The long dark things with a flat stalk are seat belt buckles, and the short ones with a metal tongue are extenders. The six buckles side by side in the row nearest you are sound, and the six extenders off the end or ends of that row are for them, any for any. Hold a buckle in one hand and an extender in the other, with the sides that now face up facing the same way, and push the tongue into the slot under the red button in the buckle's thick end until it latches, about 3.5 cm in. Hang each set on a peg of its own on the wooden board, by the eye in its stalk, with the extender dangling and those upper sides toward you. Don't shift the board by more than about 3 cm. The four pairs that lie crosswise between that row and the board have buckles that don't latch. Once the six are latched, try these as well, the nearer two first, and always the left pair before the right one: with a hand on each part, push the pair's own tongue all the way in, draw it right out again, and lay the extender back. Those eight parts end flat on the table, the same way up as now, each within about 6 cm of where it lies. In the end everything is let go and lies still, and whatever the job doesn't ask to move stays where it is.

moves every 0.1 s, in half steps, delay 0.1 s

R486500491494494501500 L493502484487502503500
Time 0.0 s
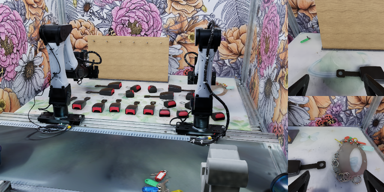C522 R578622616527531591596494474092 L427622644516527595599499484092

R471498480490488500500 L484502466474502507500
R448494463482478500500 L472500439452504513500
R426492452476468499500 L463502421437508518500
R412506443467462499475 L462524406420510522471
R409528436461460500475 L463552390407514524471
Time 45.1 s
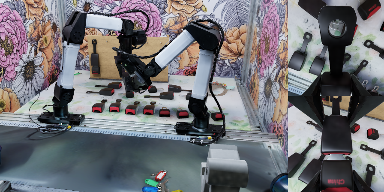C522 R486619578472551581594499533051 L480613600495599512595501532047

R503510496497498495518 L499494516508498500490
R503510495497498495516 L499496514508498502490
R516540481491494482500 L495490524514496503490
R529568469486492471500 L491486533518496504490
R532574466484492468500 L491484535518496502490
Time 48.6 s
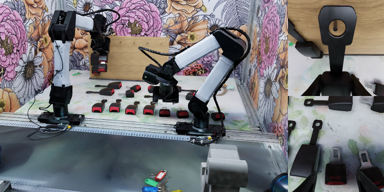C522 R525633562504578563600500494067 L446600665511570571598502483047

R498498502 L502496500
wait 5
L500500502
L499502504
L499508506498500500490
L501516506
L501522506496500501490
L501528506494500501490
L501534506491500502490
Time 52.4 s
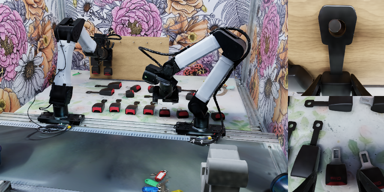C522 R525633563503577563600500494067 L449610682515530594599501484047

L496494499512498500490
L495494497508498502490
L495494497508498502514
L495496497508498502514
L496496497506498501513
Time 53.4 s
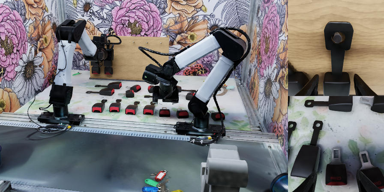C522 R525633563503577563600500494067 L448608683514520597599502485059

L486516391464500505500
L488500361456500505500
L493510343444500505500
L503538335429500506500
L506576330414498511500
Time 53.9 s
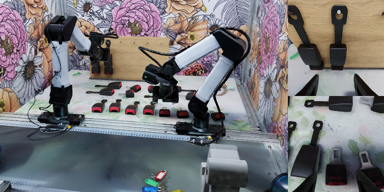C522 R525633563503577563600500494067 L444607665513536592599503485059

L500604322403496515500
L495606315399496516500
L491588314403494517500
L492568312405494515500
L493562307405494513500
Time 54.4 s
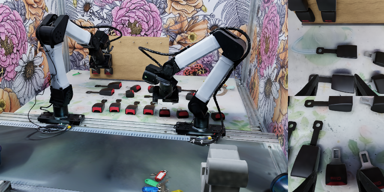C522 R525633563503577563600500494067 L447619633510578561598502482059

L492560300405494513500
L491558296405492515500
L491556296403492515500
L490554298403492517500
L488548322411492516500
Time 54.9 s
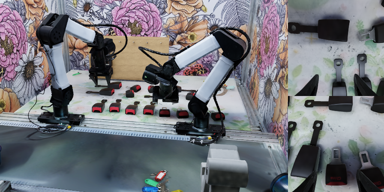C522 R525633563503577564600500494067 L450628603505598518598499481059

L484540339421492516500
L477526381441492517500
L477512414458492516500
L478502440471492514500
L478498449475494513500
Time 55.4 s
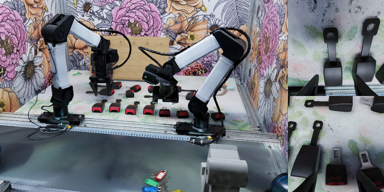C522 R525633563503577564600500494067 L451634587502599490598496483059

L475498452477494514500
L475500452477496514500
L476500456479496512500
L479498465483498511500
L481498474488498510500
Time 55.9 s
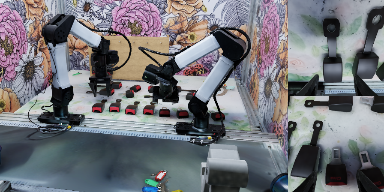C522 R525633563503577564600500494067 L450634584500599484599497485059

L486498481492500509500
L490500488495500505500
L495500495
hold
hold
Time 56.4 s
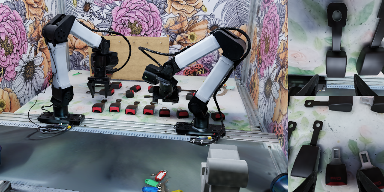C522 R525633563503577564600500494067 L448634581497598479599500485059

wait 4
R499520496 L501520504
R498536491 L501536504
R498546491 L503546505
R493532494 L508532510
R488522498 L511526515507502493500
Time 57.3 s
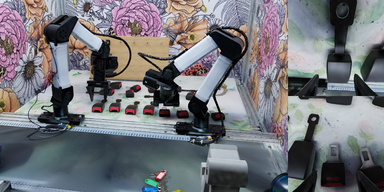C522 R527638561505578562600498494067 L447639579494597477599502485059

R488518500 L513522517507502493500
R492522498 L510526512505502495500
R495522497 L510524512
R493518496 L510522512505500495500
R493518496 L510520512505500495500
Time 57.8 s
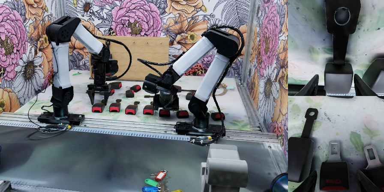C522 R526642560504578563600500494067 L447643580495597478599502485059

R495518497 L510520512505502497500
R496516499 L510516510
R496510499 L510510510505502497500
R496504501 L506506509505500497500
R496502501 L506502509
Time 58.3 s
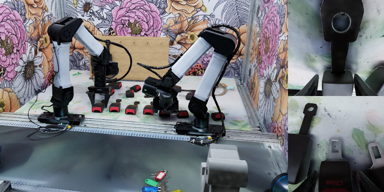C522 R525645560504578563600501494067 L448646580495597478599501486059

L504502509
L504502509
L505502507
L503500505
hold
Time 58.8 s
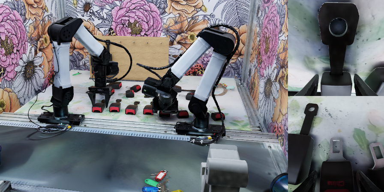C522 R525645560503577563600501494067 L448646581496598479599501486059

hold
hold
R500500498498500498460 L500500500500502500460
R500500498498500498460 L500500500500500500460
R500500500498500498460 L500500500500500498460
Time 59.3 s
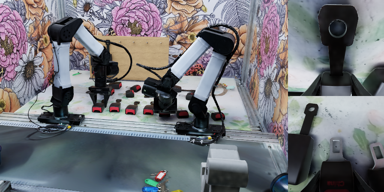C522 R525645560504577564600500494051 L448646581497598479599500485047

R500500500498500498460 L500500500500500500460
R500500500498500498460 L500500500500500500460
R502472509502494500490 L500470500504496499490
R503444517506490501490 L500438502508490500490
R491394533516480503490 L511386508516478501490
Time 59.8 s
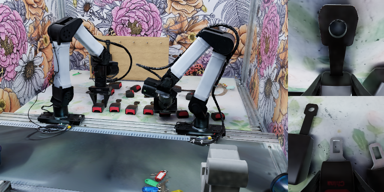C522 R525644560504577564600500495051 L448646581497598480599500486047

R481360545524472505490 L521344515524466501490
R432382531530462502490 L561352533528458504490
R392418510535456497490 L583378544527450508490
R352458504538456495490 L605416556526444512490
R332470514540460504490 L613436566528440512490
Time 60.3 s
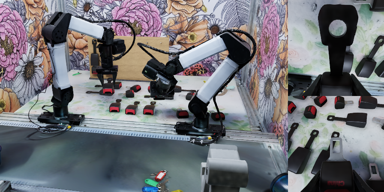C522 R515626564488567573599501515051 L462621589502600497600498503047

R344458535538470516490 L597448563527446510490
R354440546538474526490 L578452557525452505490
R394436537529484526490 L536464536517464506490
R431444527522490523490 L508476520511476506490
R460452518514496519490 L493484507507486506490
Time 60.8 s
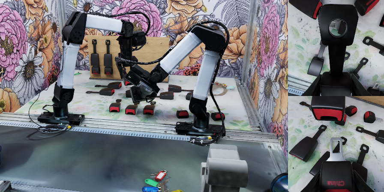C522 R494627567475557578594495534051 L481615600498599510596499528047

R472458515511498517490 L491486502505492503490
R477464514509500516490 L497486504506496501490
R477464512507500516490 L499486504506498501490
R482468510505500513490 L501486504
R486474507504502511490 L501488504
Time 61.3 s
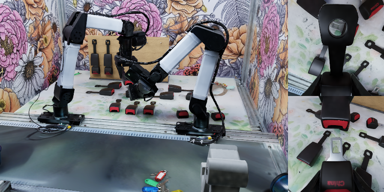C522 R491625568472554579593496536051 L480614600495599511595502532047

R495484505502502509490 L502492502
R499490504
R502496502
hold
R502504498
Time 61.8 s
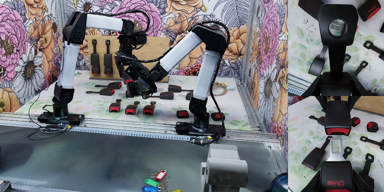C522 R489622569469550581594501535051 L480613600494599513595501533047

R502504498
R502504498
R502504498
R502504498
R502504498
R502504498
R502504498
R498500508496502497490
R494496517493504496490
R491496523493504496490
R486498520492500498490
R487516514493496496490
R487520512495496495490
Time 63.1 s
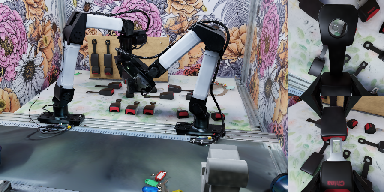C522 R489620572472552581595502531051 L480613601494599514595501533047

R485514515 L501500496
R482508519 L501502496
R479496520
R477490522
R474476529503498507490 L501504484492500498490
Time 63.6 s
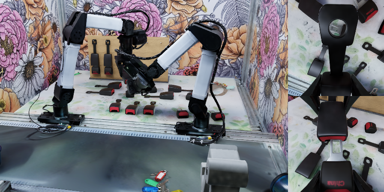C522 R489621575473553580595500532051 L480613601495599514595500533047

R472468535506500509490 L502508472486502499490
R476472528506502509490 L499508473487502502490
R477474522506502509490 L497508475487502502490
R480480516507502507490 L494508480491502504490
R483482515505502507490 L493506484493502503490
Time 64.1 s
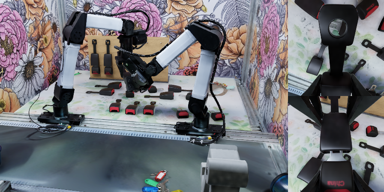C522 R488619578472553580595501532051 L481613600496599512594499533047

R483482515505502507490 L493506482493502503490
R483482515505502507490 L493506482493502505490
R485484513505502507490 L495506485493502503490
R490486508505500507490 L497506487493502503490
R492486509505500507490 L499506485494502501490
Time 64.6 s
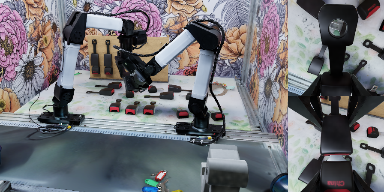C522 R487619579472553580595501532051 L480613600495599512595501533047

R493486507505500507490 L499506485494502501490
R493486507505502507490 L499506485494502501490
R494486507505502507490 L500504488494502501490
R494486507505502507490 L502504488494502499490
R494484507505502507490 L502504488494502499490
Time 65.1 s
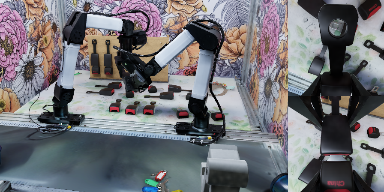C522 R486619579472553580594501533051 L480613600494599512595501533047

R494484507505502507490 L503504486494502499490
R494484507505502507490 L502504488494502499490
R496484507505502507490 L502504488494502499490
R496484507505504507490 L502504488494502499490
R496484507505504507490 L502504488494502499490
R497492505501502504490 L501502494496500499490
R499498504500500502490 L500498502500500500490
R502504502498500500490 L498496510504500501490
R502512500495498497490 L497494516506498499490
R502510498495498495517 L497494516506498499490
R504510499495498495517 L499494514506498499490
R505510497497498495516 L500496512
R509526484492496488500 L499492522510498500490
R515540477490494482500 L497492532514496501490
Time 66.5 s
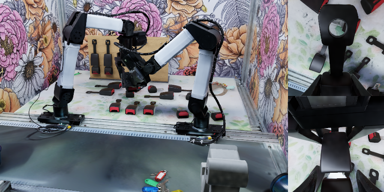C522 R484615582470549582595506531067 L480614597495600508595502532047

R517544475488494481500 L497490536516496499490
R530542451486496481500 L488476561522502501490
R543538429484498480500 L481462582529508500490
R583536413475504483500 L463444621545520501490
R624528415471512484500 L449430651559530502490
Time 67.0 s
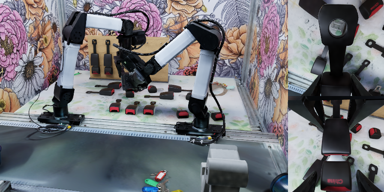C522 R486617576470553579594504534067 L478613602494599512596502529047

R663536444463520482500 L437422669571540504490
R679552461457520479500 L431422676576546505490
R686568471452518476500 L432428680580548510490
R686576471448516475500 L439426686583550511490
R675574462446510475500 L464426685580546508490
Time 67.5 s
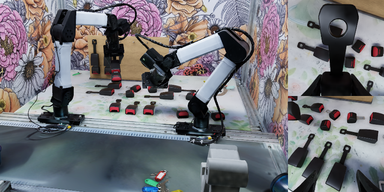C522 R513617572480564574598509519067 L463604626500590543600497507047

R666574457444504476500 L483422682574542505490
R658576447441498478500 L517428665561530502490
R648576436439494481500 L543444648547522498490
R628580412436490485500 L556468624533514497490
R610578392437486491500 L552476607528508493490
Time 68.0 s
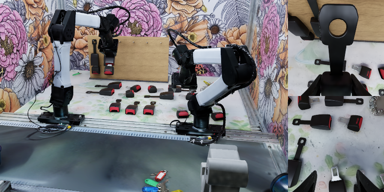C522 R549622572500580560600503495067 L458600650507577564599503486047

R574572387443480499500 L540474584526502491490
R549564392450480504500 L532468572526500491490
R507550418463474509500 L524462560525498489490
R480538441473474511500 L522458553525498489490
R468530457479478512500 L518456551525498489490
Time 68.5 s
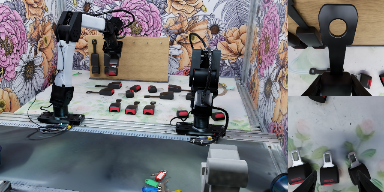C522 R569629561508591541599495491067 L463604657508577564598504483047

R469526463483484513500 L519456549525498489490
R470524465483490513500 L517456548524498491490
R472524466483492513500 L517458548524498491490
R478520469486494509500 L515460544522498490490
R484514476490496508500 L511468535518496491490
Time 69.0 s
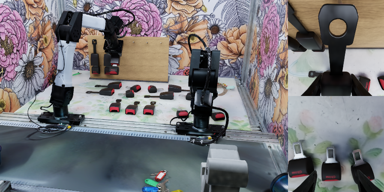C522 R567631559503593537600497498067 L464602659510574566598503482047

R491508486493498505500 L505476527513496495490
R495502495 L500482518511496496490
L498488512507498497490
L497494505
L496500501
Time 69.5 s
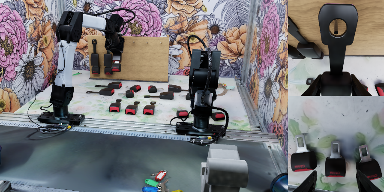C522 R565633556500594533600500501067 L466598663511569571599501483047

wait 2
L498502498
R504498503 L498502498
R504498503 L498502498
R504498503 L498502498
R504498503 L498502498
R504498503 L501502496
L501502496
R502514498 L500504500
R501532496 L502508502
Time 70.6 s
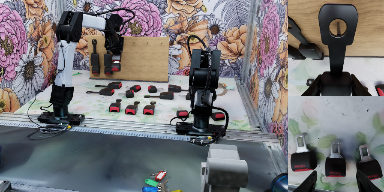C522 R565633556500595532600500501067 L465598663511569572599501484047

R500544492 L503514505498500502490
R498544491 L503520505495500503490
R501532496 L503526505495500503490
R502520502507500497500 L503522505
R502516500 L504518503
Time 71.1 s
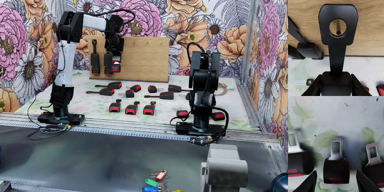C522 R564640554500595532600500501067 L465600664511570571599502484047

R502516500 L504516503498500502490
R503520496 L504520503
R501522496 L503522505495500503490
R501522496 L503524505
R500518498 L503522505
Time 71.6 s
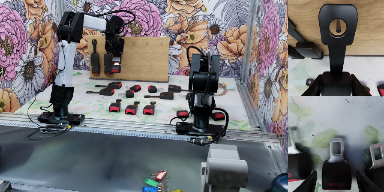C522 R564643554500594533600500501067 L465601664510570570599502484047

R502512500 L504516503
R502506500 L502510502
R502504500 L502508502
R500504498 L502510502
R500504498 L502510502
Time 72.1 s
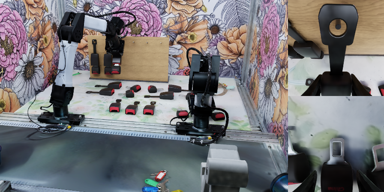C522 R564644554500594534600500501067 L465603664510571570599502484047

R500504498 L502508502
R500504498 L502506502
hold
hold
hold
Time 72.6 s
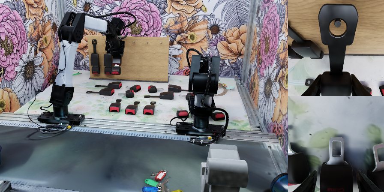C522 R564645554501594534600499500067 L465604664510571569599503484047

hold
R500500500500502500460 L502500509
R500500500500502500460 L505500517500498500490
R500500500500500500460 L505502526513498498490
R500500500500500500460 L503506527523498497490
R502488513500500500460 L503510535540500494490
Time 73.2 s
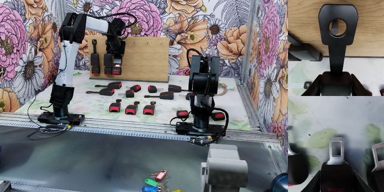C522 R564645554501594534600499499051 L466605666509571570599503484047

R503476525 L504510542555500491490
R509470555500504500490 L506508542561502490490
R513464584502508498490 L505504544565502491490
R518468610509512498490 L506500540557502491490
R520476622515512497490 L506500540551502492490
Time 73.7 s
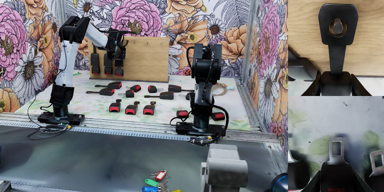C522 R565644559500596528600500498051 L467609675512541590599503485047

R520488610517512497490 L505498527534502495490
R517494595517510497490 L502494513519502498490
R512496570515506497490 L500494502511502498490
R506500548513504498490 L500494498
R505500527509502498490 L500494498504502499514
